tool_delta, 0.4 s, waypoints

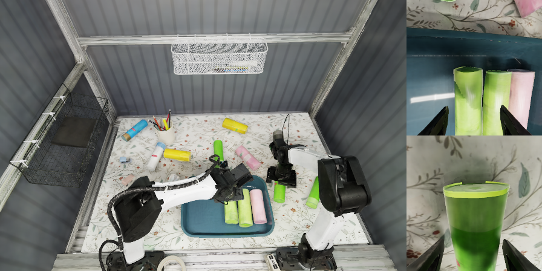R 326 871 423, 12 99 -1, 95 -12 -29, 73. L 94 800 348, 23 93 30, 97 -24 2, 60. Camera 893, -1 78 63, 100 2 0

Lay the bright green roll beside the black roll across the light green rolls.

R495503505499498497460 L522444460512503485501
